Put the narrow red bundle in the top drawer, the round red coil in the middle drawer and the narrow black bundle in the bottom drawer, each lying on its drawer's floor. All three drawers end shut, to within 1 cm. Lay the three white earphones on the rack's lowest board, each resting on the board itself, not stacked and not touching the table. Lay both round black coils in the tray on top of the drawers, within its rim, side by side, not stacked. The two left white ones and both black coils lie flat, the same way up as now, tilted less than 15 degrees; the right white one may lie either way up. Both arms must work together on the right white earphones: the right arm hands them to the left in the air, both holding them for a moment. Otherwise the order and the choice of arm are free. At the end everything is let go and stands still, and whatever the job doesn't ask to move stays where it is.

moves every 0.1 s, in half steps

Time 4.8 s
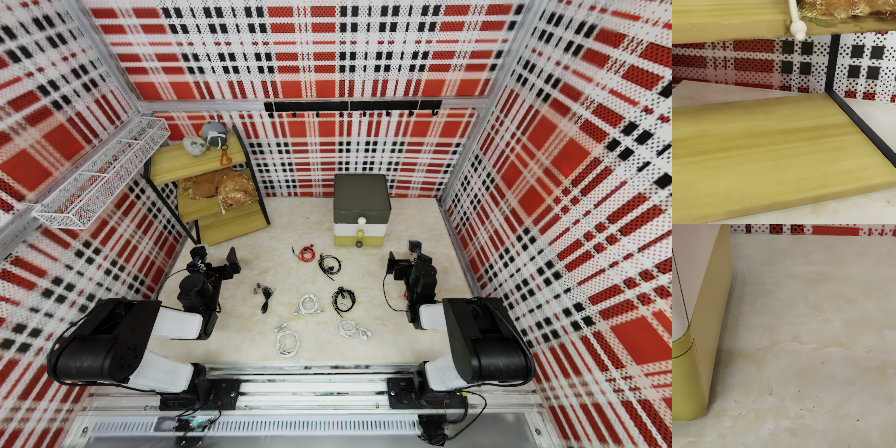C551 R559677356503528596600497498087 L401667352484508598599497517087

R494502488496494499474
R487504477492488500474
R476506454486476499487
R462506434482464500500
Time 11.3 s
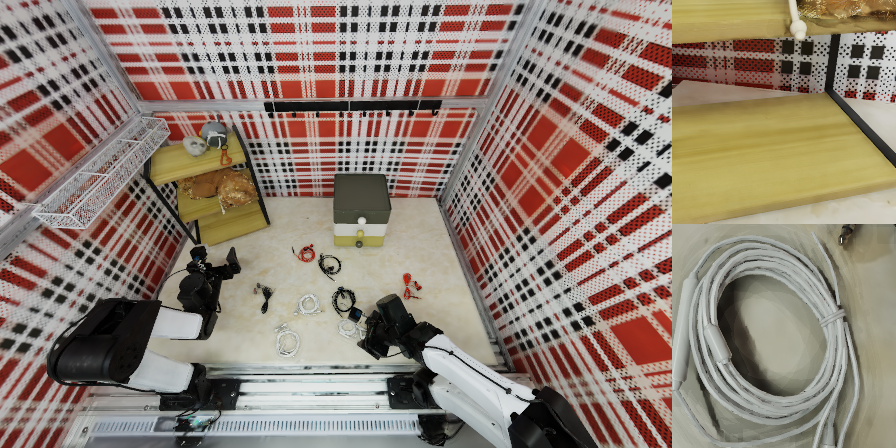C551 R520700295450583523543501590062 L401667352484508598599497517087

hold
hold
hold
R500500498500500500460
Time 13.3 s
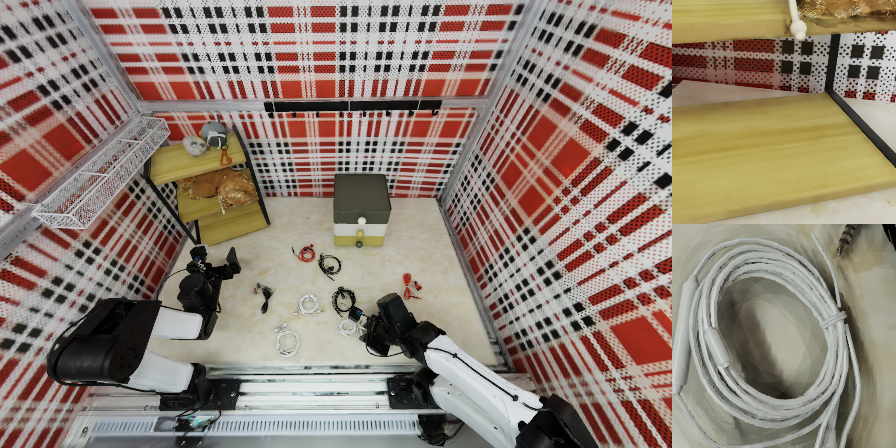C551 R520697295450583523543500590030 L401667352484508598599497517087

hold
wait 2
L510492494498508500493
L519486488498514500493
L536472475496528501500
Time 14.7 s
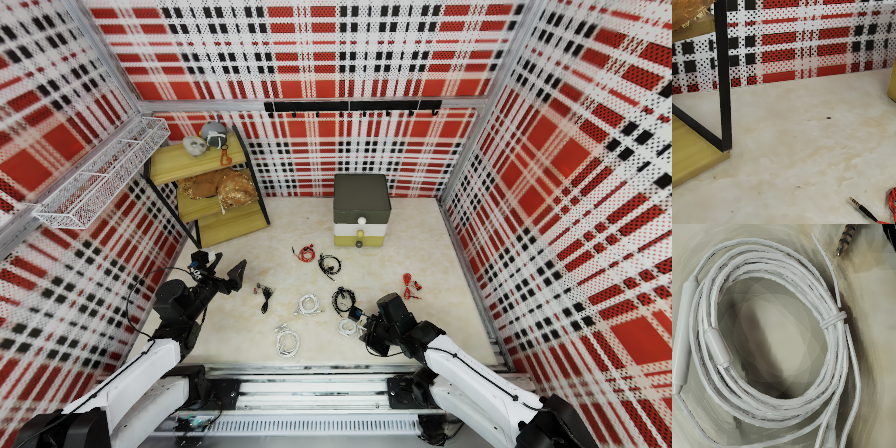C551 R520697295450583523543500590030 L421657338535513593594497465081

R499484469 L584526443486560509500
R499456469 L583524443488560508500
R502438474497502497490 L583520443490558508500
R508450483493506494490 L563508455497546505500
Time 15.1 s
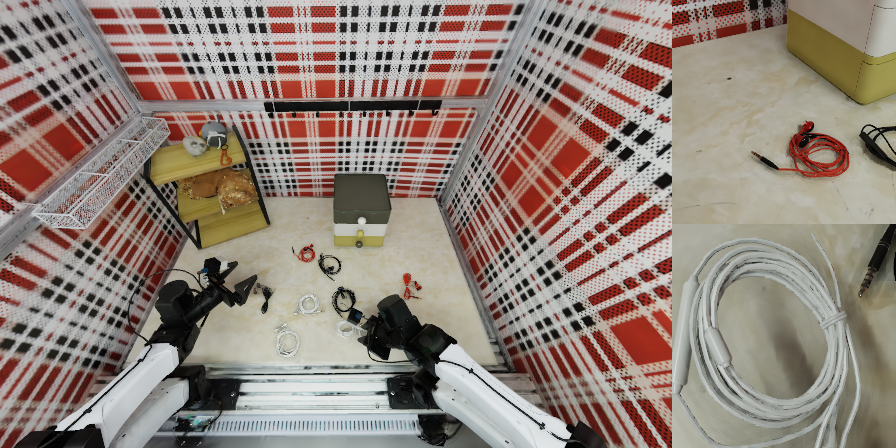C551 R517688292446580525540498592030 L432662330557521579582495442081

R492466506492496492490 L558502460499542506500
R479484522490484490490 L554498461503540507500
R468484534492476492490 L553496463503540505500
R453478545498468498490 L556494461503542505500
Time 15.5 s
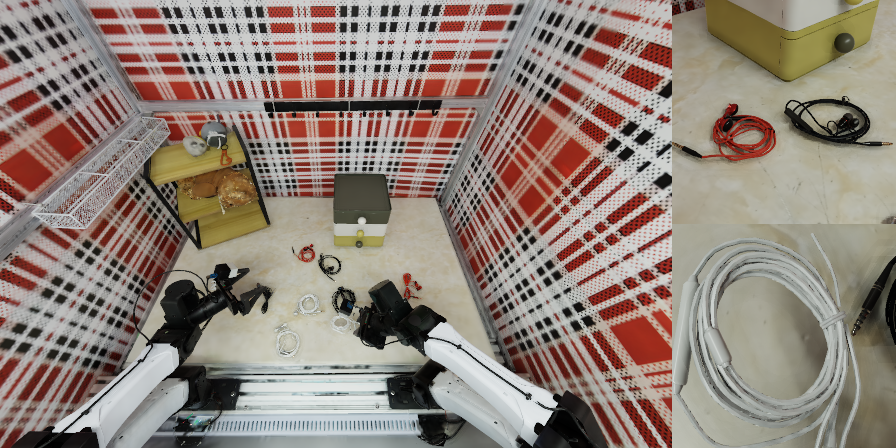C551 R513684296449585516533502594030 L440664324570524567570495429081

R447472552503464503490 L556494461503542505500
R443472553505462505490 L553496463503540505500
R441472554505462505490 L554500461503540505500
R441474552503460505490 L554500461503542505500
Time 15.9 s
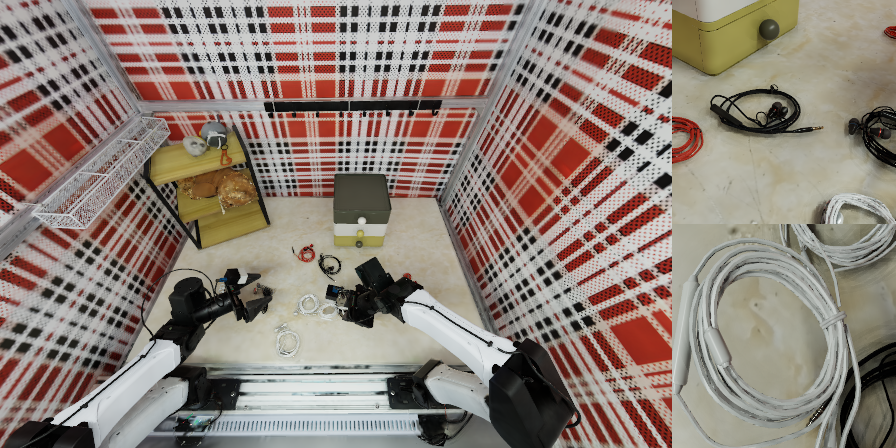C551 R504680306447584508516501599030 L448666318581527552555495417081

R444476549501462504490 L551498462505540505500
R454482539500464502490 L553498467505536505500
R468490526498468502490 L549498472505532503500
R476494515496474499490 L546498479505526503500
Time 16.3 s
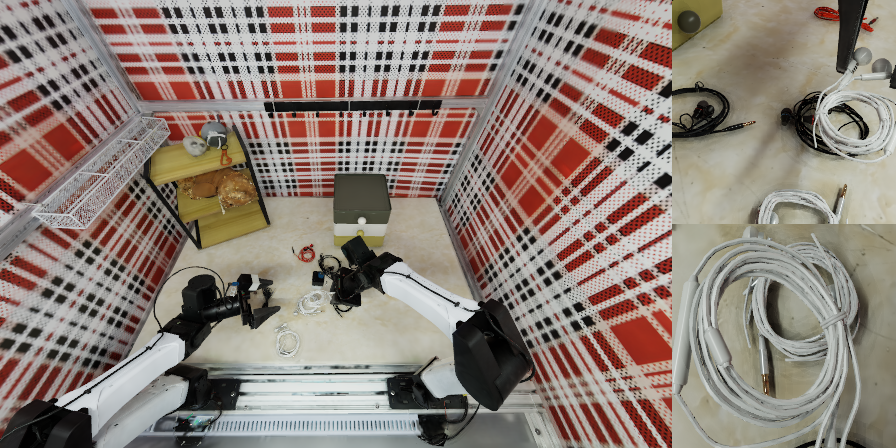C551 R495675315444583501499498600030 L456668313588530537540495409081

R482498508494478499490 L536494487506520501500
R487500503492482498490 L530488492508518500500
R495504495492488498490 L518484500511512498500
R497504493492490498490 L518484504511508498500
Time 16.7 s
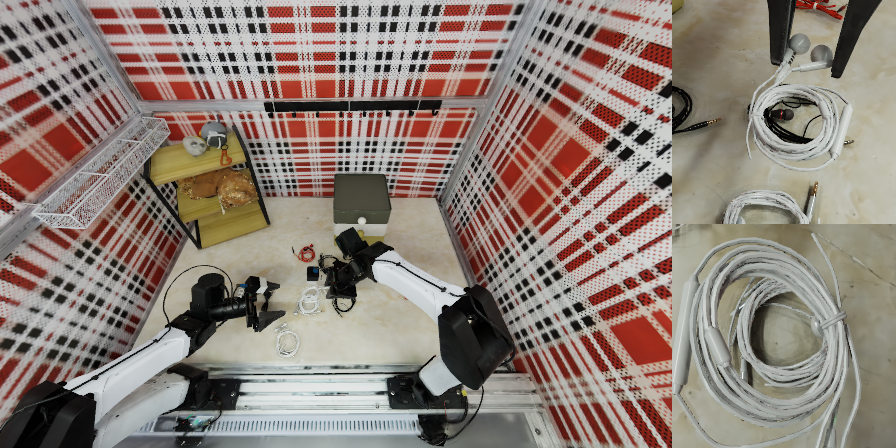C551 R492674318444583497491498600030 L459670311590532530534494406081

R499504494492492498490 L520482504511506496500
R496504499492492498490 L523484507511506498500
R494504499492492498490 L522486513509504498500
R497506497492492498490 L519488515509500498500
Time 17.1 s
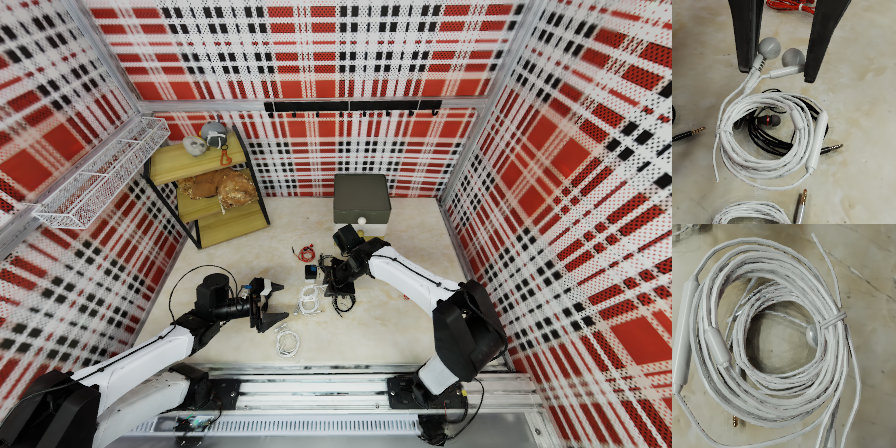C551 R490673320444583495488498599030 L462670311591531527530495405081

R499506496492494498490 L515484516509500498500
R502508492492496498490 L511482515509498498500
R505508489492498498490 L505482513507498497500
R505508489492498498490 L505482513507498497500
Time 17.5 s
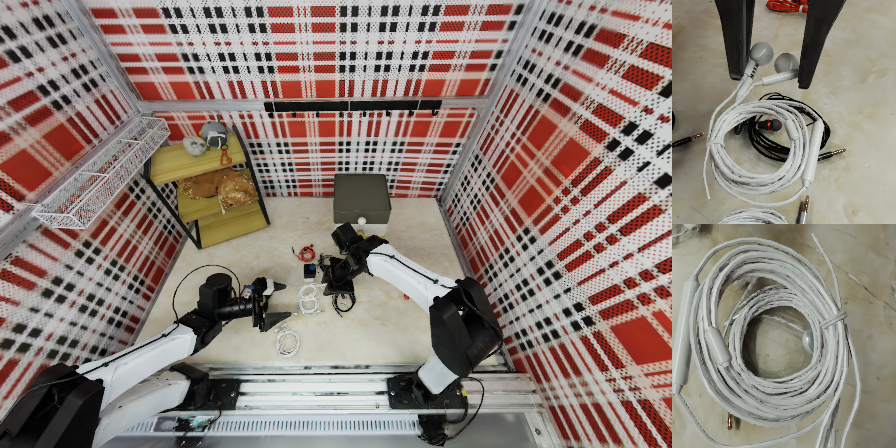C551 R490673320445583494486498599030 L464670311591531528530496405081

R505508489492498498490 L503482513505498497500
R505508489492498498490 L504484511505498497500
R504508491492500498490 L502486509
R503504495 L503490505
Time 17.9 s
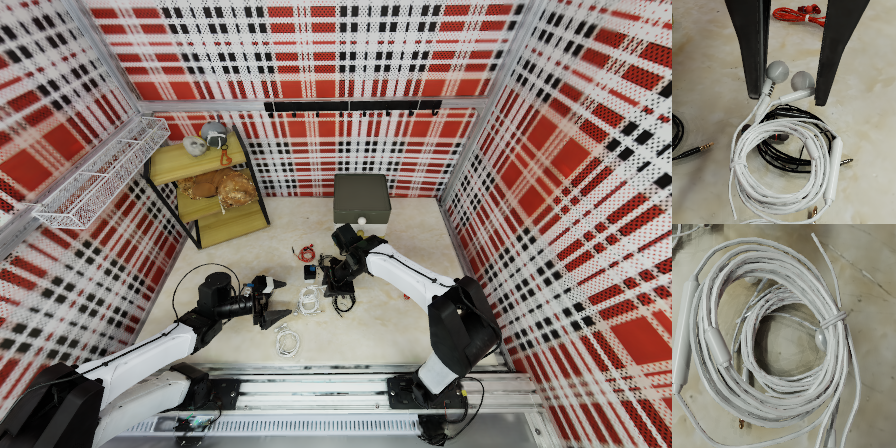C551 R490674319445583491485501599030 L464669312591530529531497405081

L502496502
hold
hold
hold
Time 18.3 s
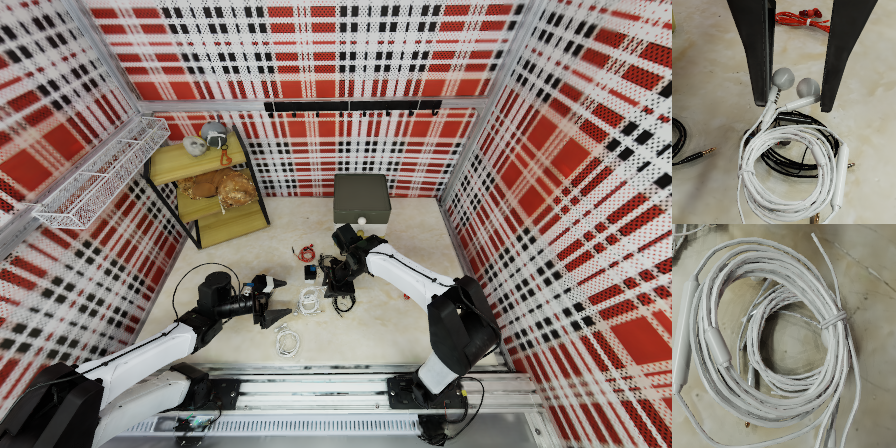C551 R490674319445583490485502599030 L464668313591529529531498405081

hold
L514508503
L530514505
L545520510
L548516515
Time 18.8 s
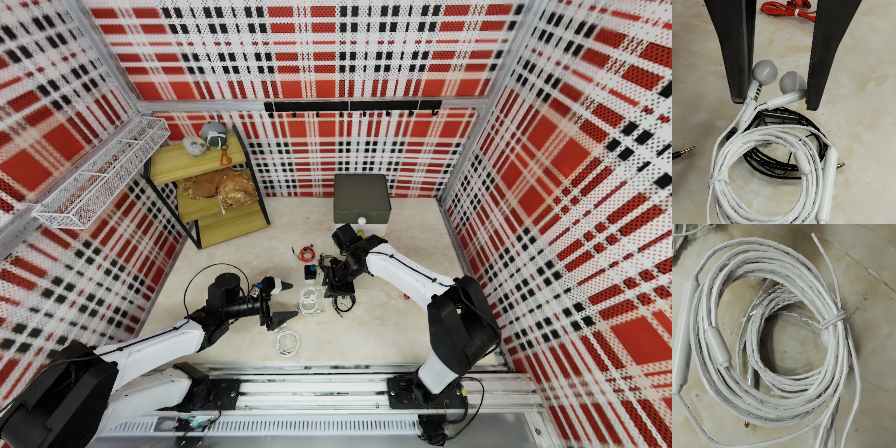C551 R490674319445583490485502599030 L469672312591531526529495404081

L541506519507492497500
L534496522509492496500
L528490523509492496500
L524492522507494497500
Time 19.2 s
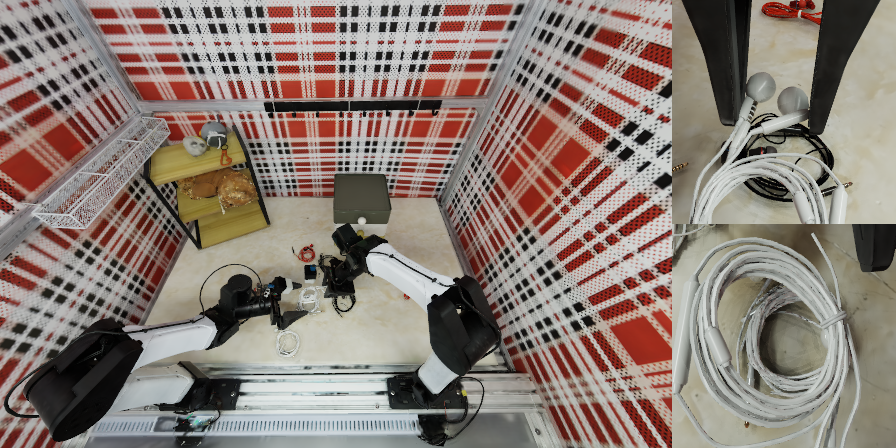C551 R490674319445583490485502599030 L475674314591531528530497405081

L519494517505494497500
L512496511
L510498508
L512498509
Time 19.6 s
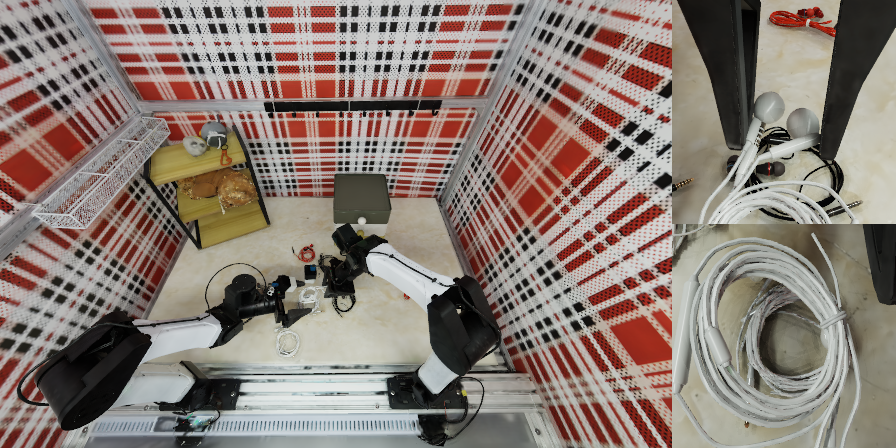C551 R490674319445583490485502599030 L478674315591530529532498405081

L516498510
L514500509
L508498508
L503500505
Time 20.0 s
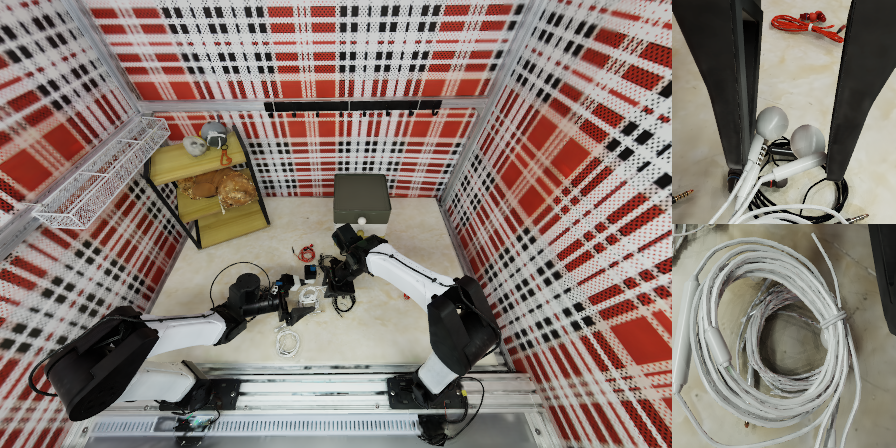C551 R490674319445583490485502599030 L480674316591530530532498405081

hold
hold
hold
hold
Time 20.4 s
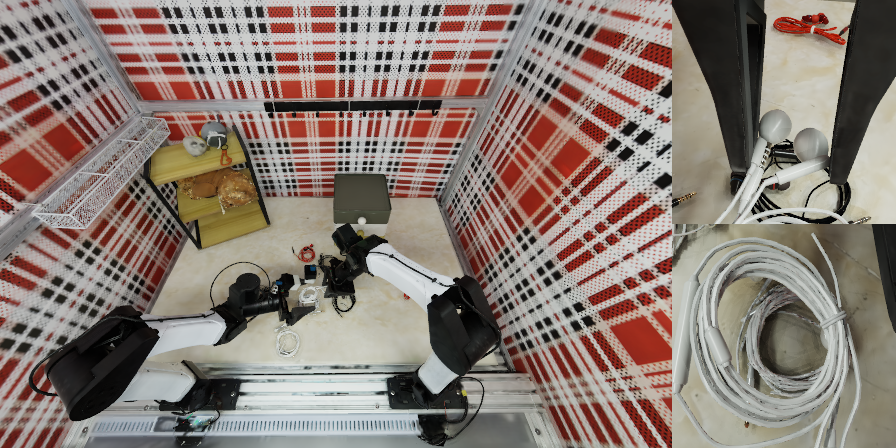C551 R490674319445583490485502599030 L480674316591529530532498405081

L500500500500500500460
L500500500500500500460
L500500500500500500460
L500500498500502500460
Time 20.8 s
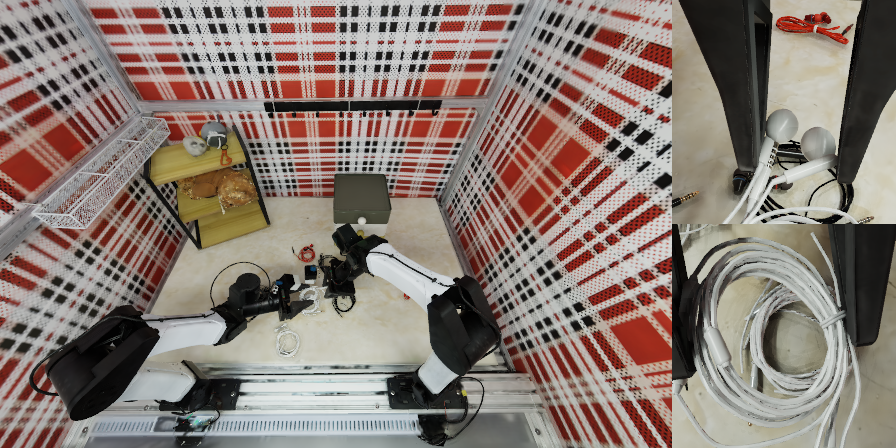C551 R491674318446583490485502599030 L480674317590530531533499406045

R499500504 L500500498500502500460
R497500503 L500500498500502500460
R497500503
R499500504
hold
R499500504
R499500504
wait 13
R500500502502500500526
R500500502502500500526
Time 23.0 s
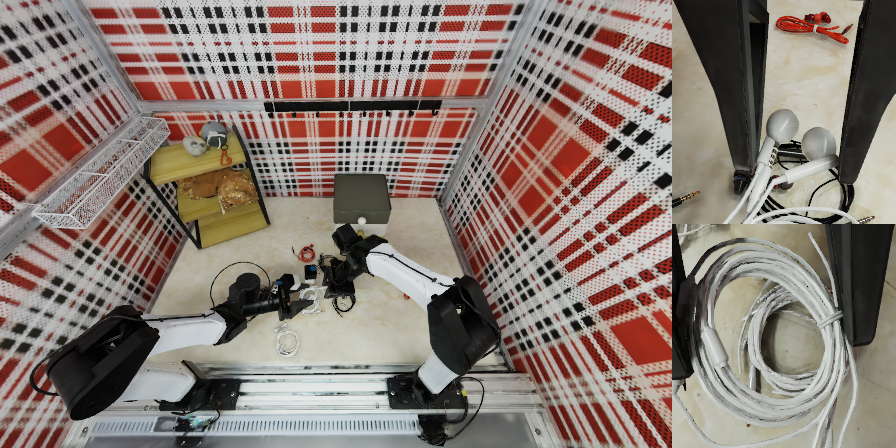C551 R490674319445583491486501599043 L480674316591530530532498405045

R500500502502500500522
R504504491
R505504489
R505504489
R505504489
R504504491
R504504491
R504504491
R514488491
R526472494
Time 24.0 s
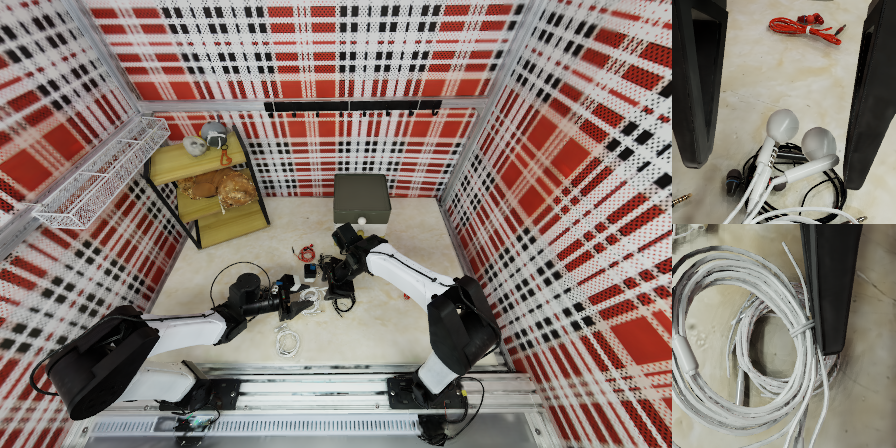C551 R490674320445583491486501599054 L480674316591529529531498405045

R543454508498504498481 L478500499
R554434522502508498481 L456500496500494500490
R547452545504520499490 L434502510500482500490
R538482560506530499500 L422512519500470500490
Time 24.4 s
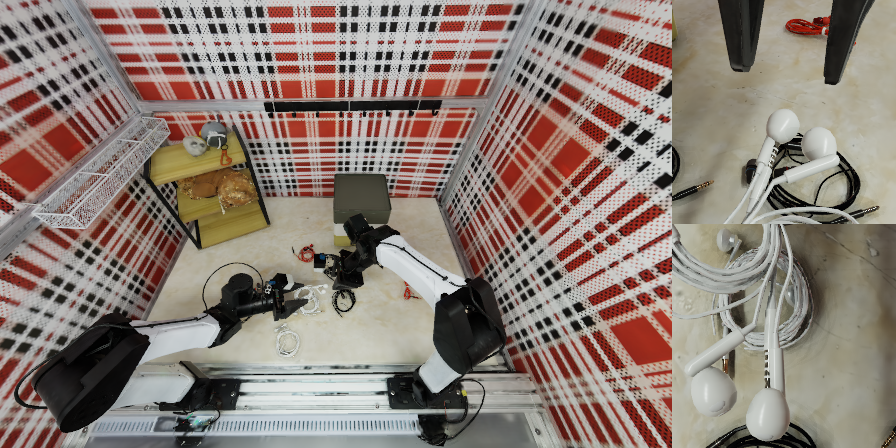C551 R498669325446584495494502600036 L474673317590528534536498407045

R523502542502524498500 L442514522500474502490
R517520551500530498500 L447514537500466500490
R517536561499536496500 L447506556502458498490
R515536553497532495500 L452504549502462498490
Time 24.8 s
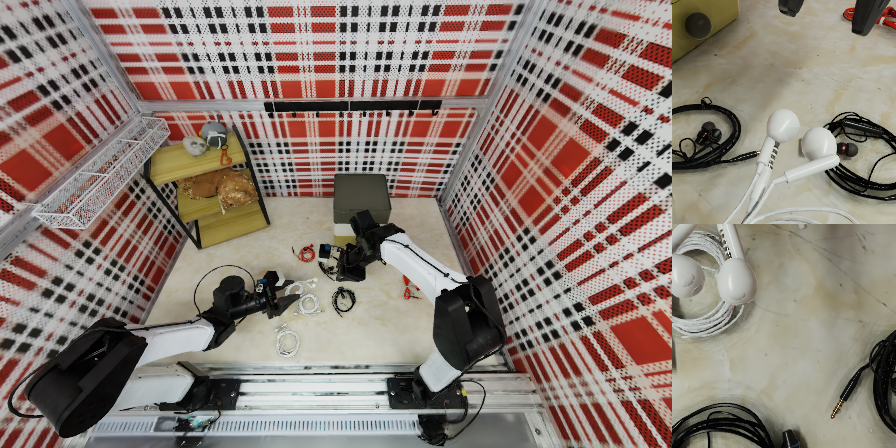C551 R501671333447584504508501600036 L467675322584529546549498413045

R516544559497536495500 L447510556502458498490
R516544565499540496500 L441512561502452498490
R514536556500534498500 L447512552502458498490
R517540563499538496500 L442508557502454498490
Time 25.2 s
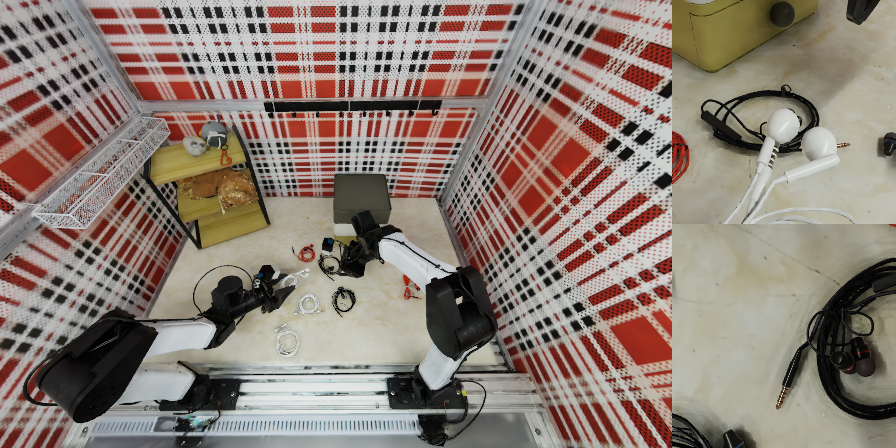C551 R503677341450586512524501597036 L462676329574529560563498423045

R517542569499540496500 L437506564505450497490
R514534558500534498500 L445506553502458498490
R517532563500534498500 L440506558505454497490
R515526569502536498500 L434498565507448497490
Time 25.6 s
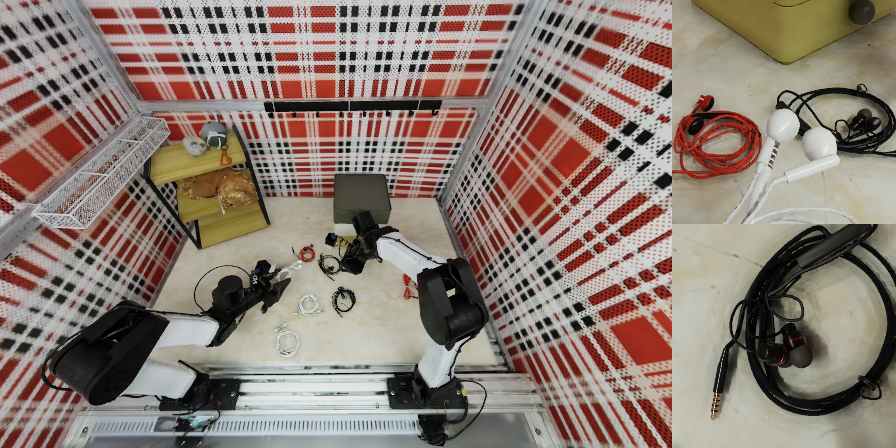C551 R505684348454587518540502592036 L456679336562530572576498435044

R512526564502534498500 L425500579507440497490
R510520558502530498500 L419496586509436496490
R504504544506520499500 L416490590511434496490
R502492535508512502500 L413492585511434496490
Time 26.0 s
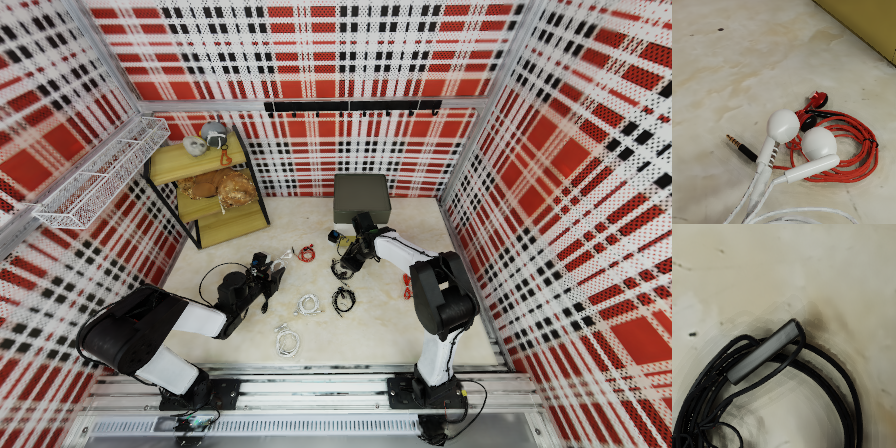C551 R507688353458588522550503586036 L447682348541530586590499457044

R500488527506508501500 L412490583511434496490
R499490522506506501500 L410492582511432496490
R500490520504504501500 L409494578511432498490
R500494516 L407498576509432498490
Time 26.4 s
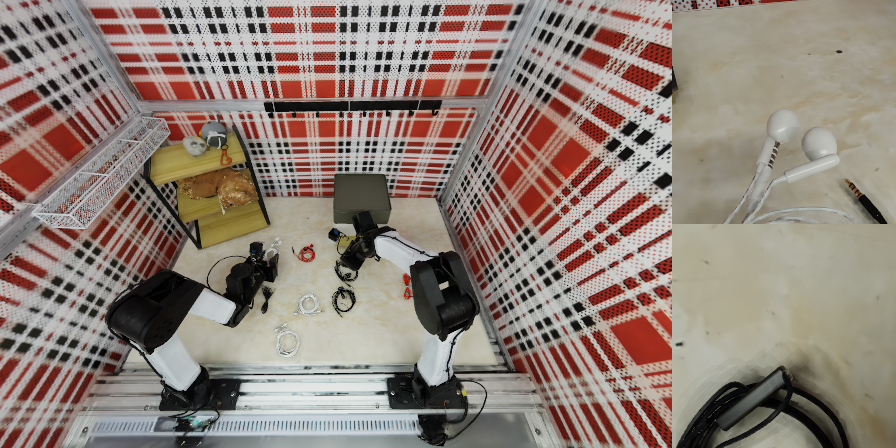C551 R507687355459588524552501585036 L439683360516528595599501483044

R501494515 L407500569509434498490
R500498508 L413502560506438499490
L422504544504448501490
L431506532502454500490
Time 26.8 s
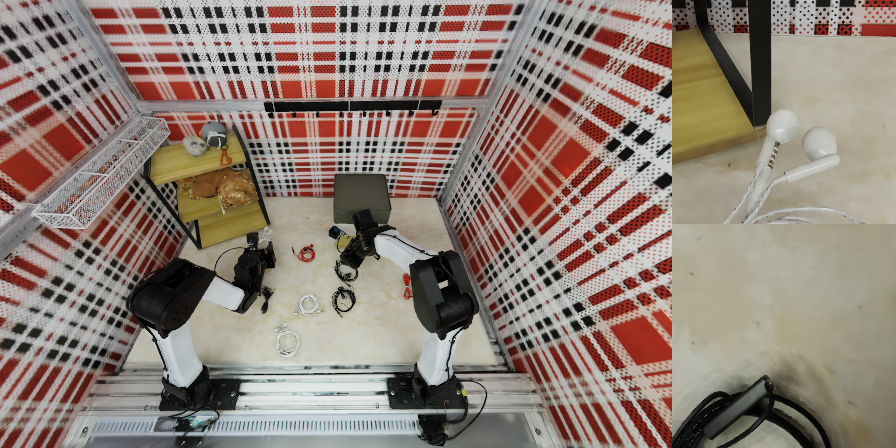C551 R507687356459588525553501585036 L431682371493523597600500507044

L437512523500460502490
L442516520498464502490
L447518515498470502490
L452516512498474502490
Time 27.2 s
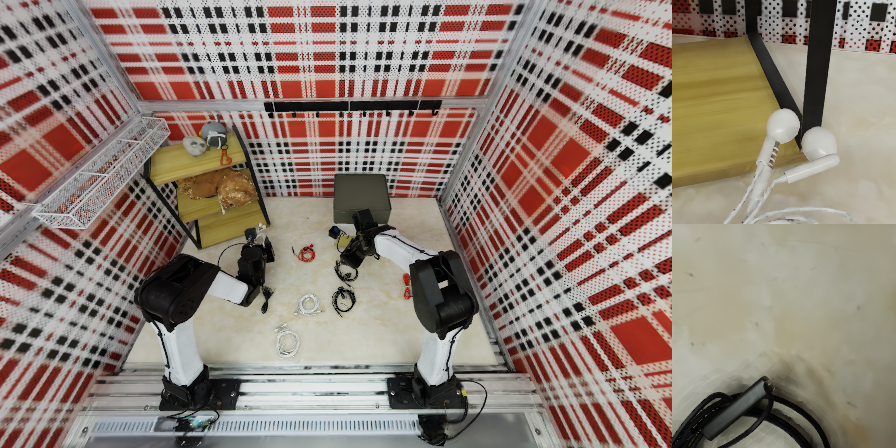C551 R507687356459588525553501585036 L426682375481522596598500520044

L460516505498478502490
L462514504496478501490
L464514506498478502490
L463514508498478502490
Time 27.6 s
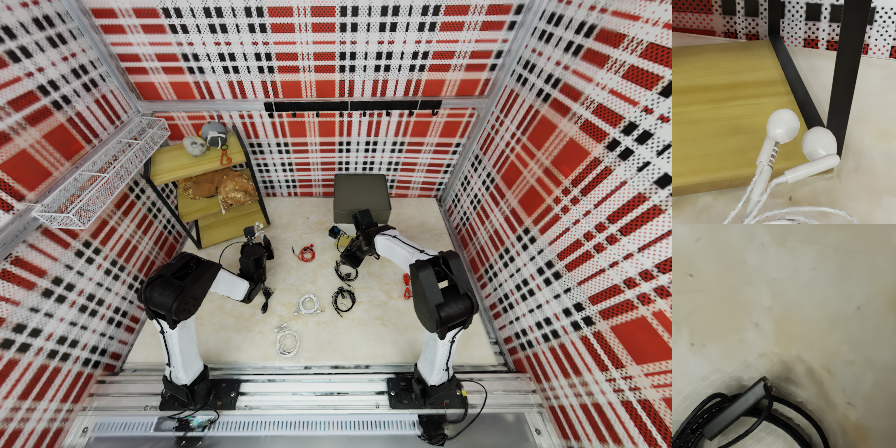C551 R507687356459588525553501585036 L424682377475522594597500525044

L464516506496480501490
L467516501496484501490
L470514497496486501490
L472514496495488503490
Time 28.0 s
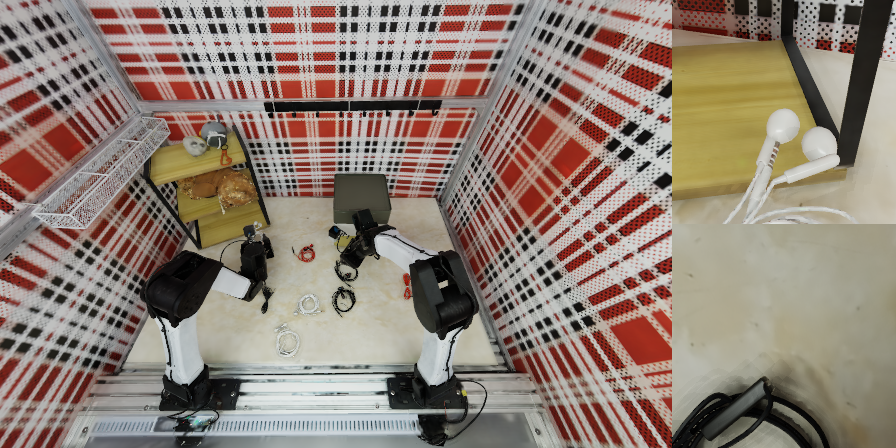C551 R507687356459588525553501585036 L423683378472522594596500528044

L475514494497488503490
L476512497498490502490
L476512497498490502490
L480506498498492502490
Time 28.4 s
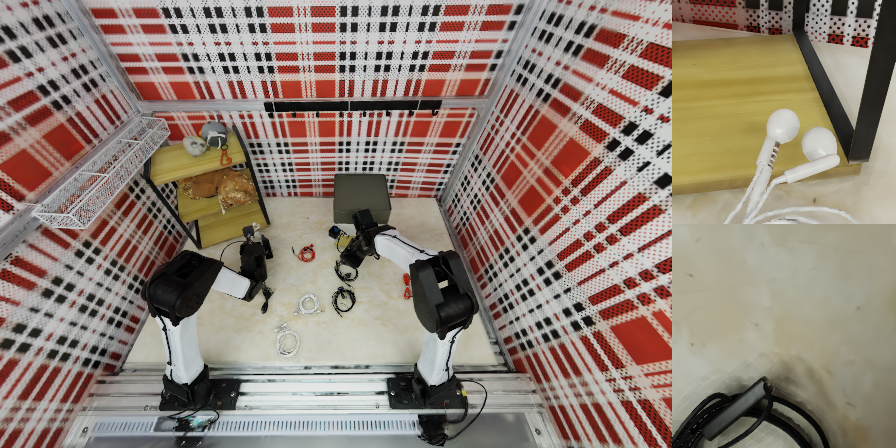C551 R507687356459588525553501585036 L421684377470523593595501531044

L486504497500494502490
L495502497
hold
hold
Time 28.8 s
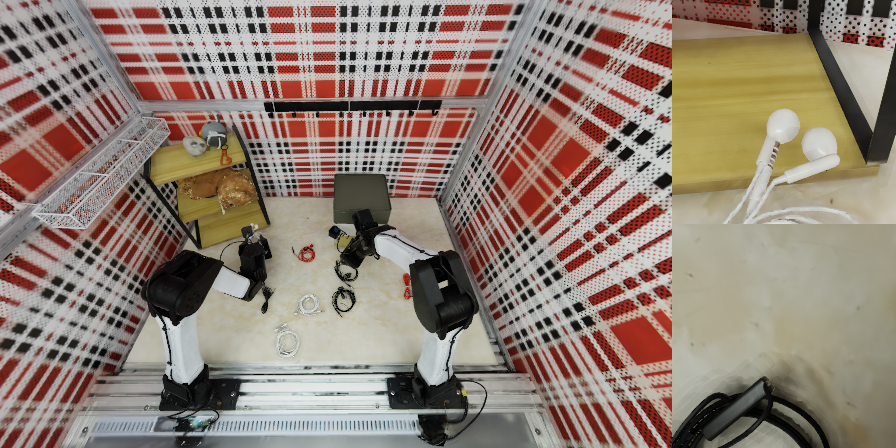C551 R507687356459588525553501585036 L420684377467523592594501533044

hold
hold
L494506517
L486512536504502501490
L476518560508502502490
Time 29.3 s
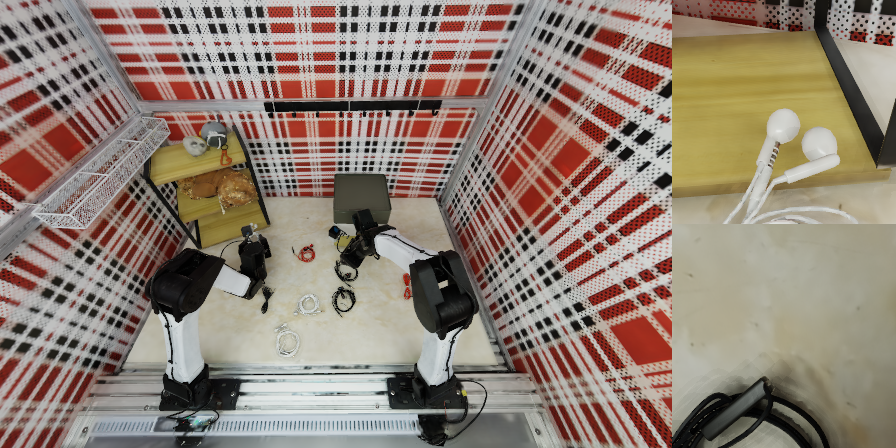C551 R507687356459588525553501585036 L417687380466523591594501535044

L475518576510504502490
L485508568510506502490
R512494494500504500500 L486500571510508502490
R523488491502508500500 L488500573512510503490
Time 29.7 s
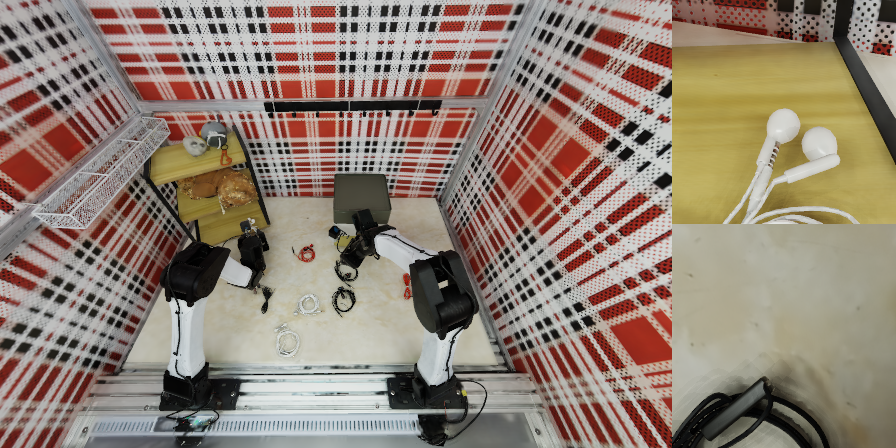C551 R507687356459588525553501585036 L412690391464520591593501537044

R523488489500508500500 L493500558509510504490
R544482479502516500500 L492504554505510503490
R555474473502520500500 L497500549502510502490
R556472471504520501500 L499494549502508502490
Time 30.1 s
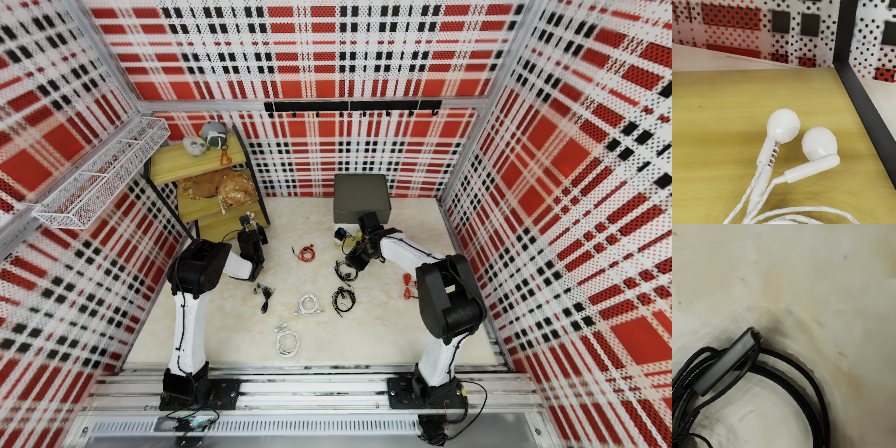C551 R513687354461588526558502581036 L409691399465516592593499536044

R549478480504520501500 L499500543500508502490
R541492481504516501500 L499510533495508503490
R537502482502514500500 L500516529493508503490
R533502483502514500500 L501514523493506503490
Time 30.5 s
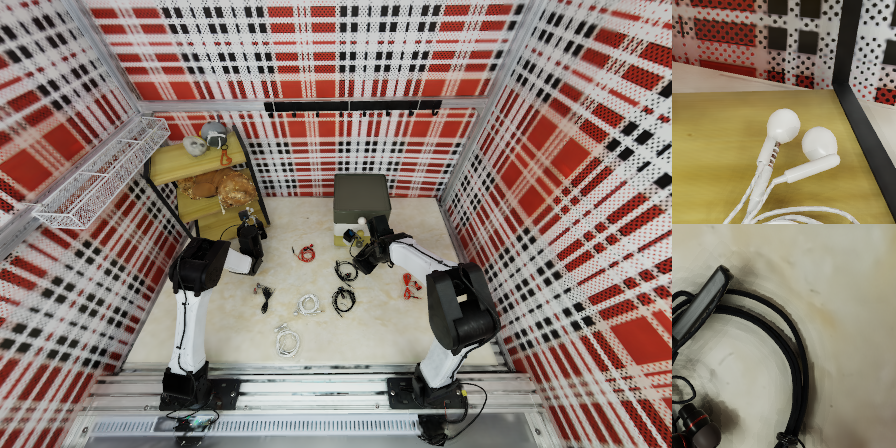C551 R519687351463588529564502577036 L408690404465515592593499536044

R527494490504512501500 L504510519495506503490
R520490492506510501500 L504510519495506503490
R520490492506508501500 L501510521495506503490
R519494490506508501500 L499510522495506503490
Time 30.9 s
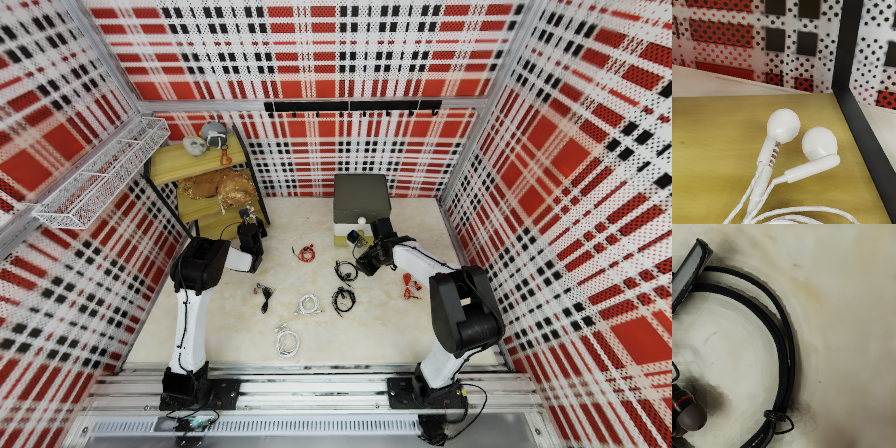C551 R521688350464588531567502574036 L407691407465515592593499536044

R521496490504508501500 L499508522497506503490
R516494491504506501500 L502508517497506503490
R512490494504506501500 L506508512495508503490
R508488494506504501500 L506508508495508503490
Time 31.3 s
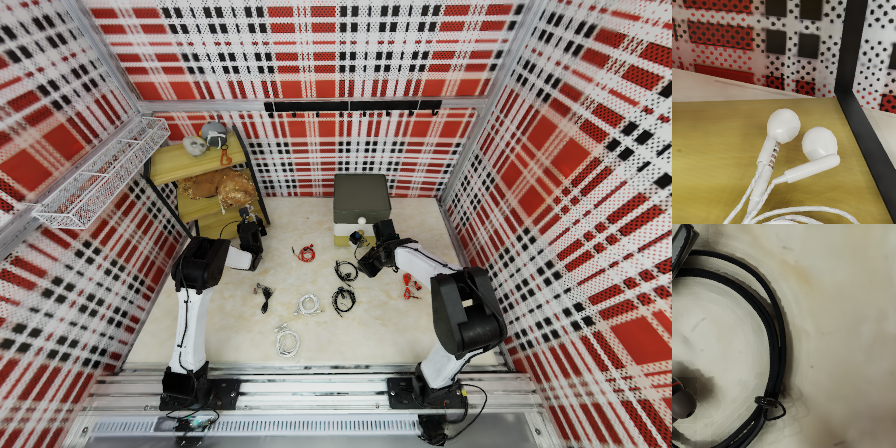C551 R523689350464588531568502573036 L406691409465516592594499535044

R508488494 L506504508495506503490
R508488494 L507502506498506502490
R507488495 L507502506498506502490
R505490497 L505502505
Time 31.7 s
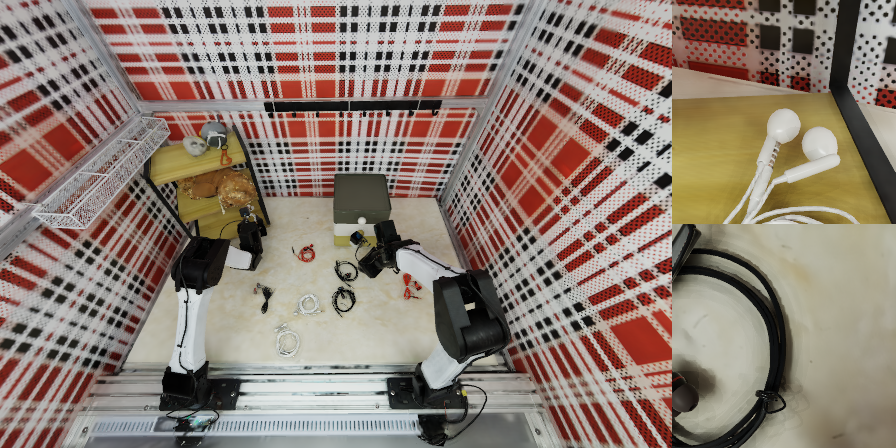C551 R523687349464587533569501572036 L407692409467517593594500534044

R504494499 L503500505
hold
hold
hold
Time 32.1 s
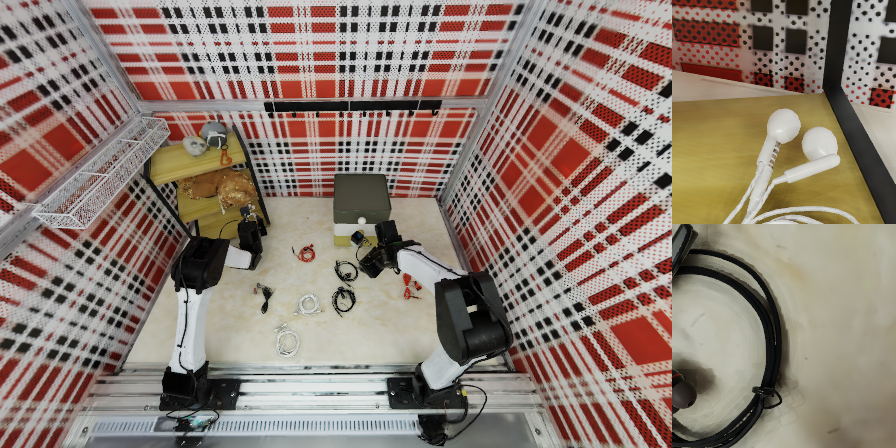C551 R524687349464587534569500572036 L407692410468517593595500532044

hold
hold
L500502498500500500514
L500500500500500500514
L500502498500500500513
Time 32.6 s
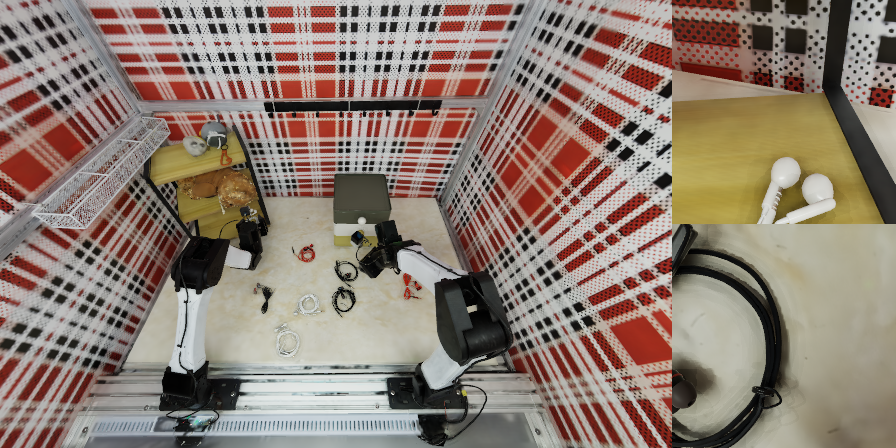C551 R524687349464587534569500572036 L407692410468517593595500532057

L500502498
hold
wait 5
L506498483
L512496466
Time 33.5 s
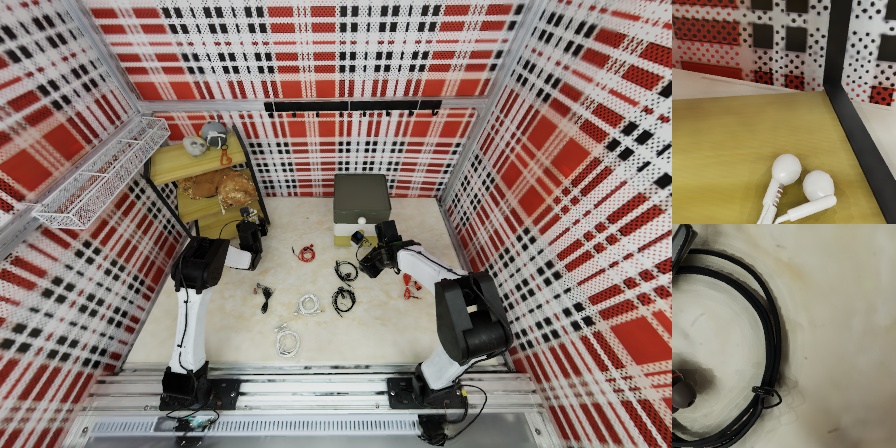C551 R524687349465587534569500572036 L407693408468518593595501532057

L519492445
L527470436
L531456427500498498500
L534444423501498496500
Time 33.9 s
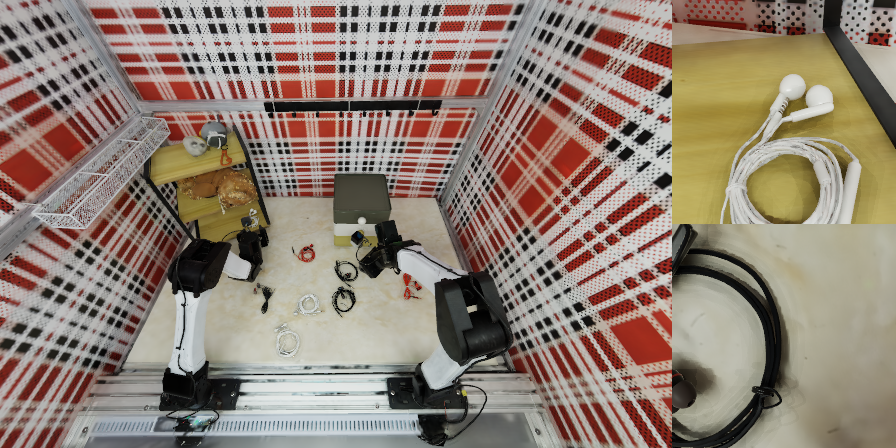C551 R524687349465587534569500572036 L410696397469522593595504531057

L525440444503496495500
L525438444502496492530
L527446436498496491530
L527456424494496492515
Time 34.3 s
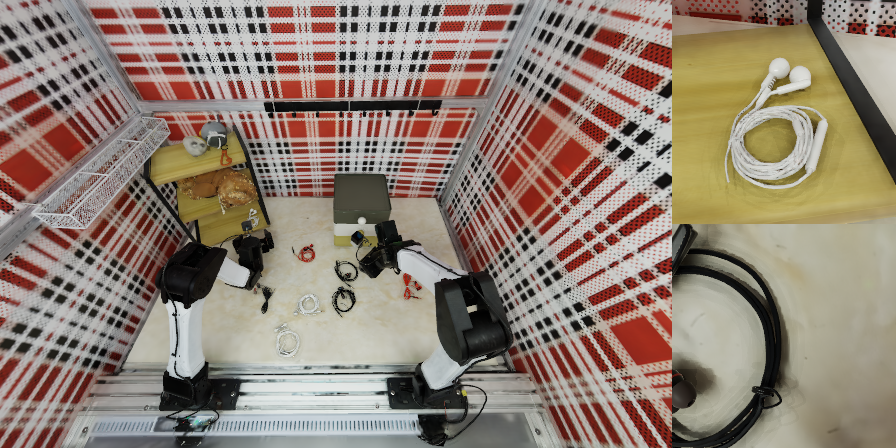C551 R524687349465587534569500572036 L415691387471525592595504530086

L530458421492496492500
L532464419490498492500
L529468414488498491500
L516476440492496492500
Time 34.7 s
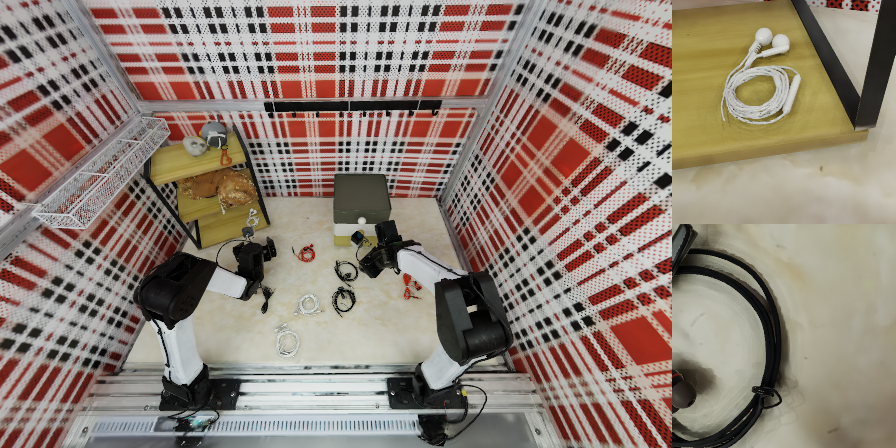C551 R524687349465587534569500572036 L421686375474531591596503527086

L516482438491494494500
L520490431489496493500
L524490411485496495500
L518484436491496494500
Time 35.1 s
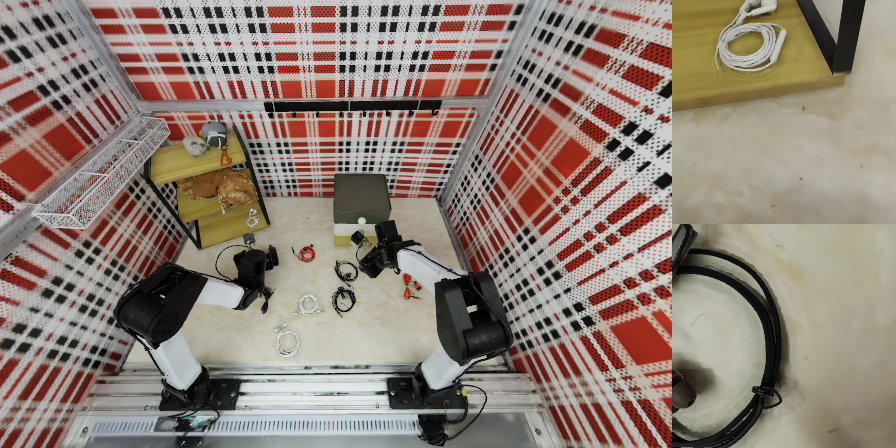C551 R524687349465587534569500572036 L426685365476537590597502525086

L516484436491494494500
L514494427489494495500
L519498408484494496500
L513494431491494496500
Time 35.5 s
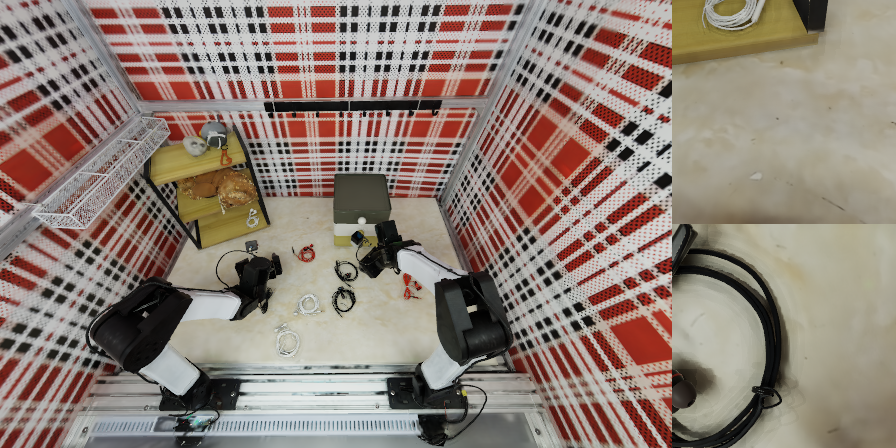C551 R524687349465587534569500572036 L432684355479543588597501522086

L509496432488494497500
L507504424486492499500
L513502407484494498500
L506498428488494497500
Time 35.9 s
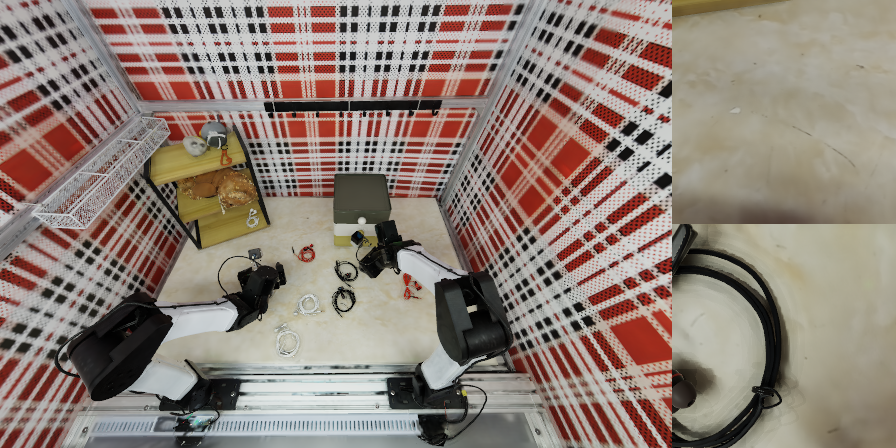C551 R524687349465587534569500572036 L437684345483548586598500520086

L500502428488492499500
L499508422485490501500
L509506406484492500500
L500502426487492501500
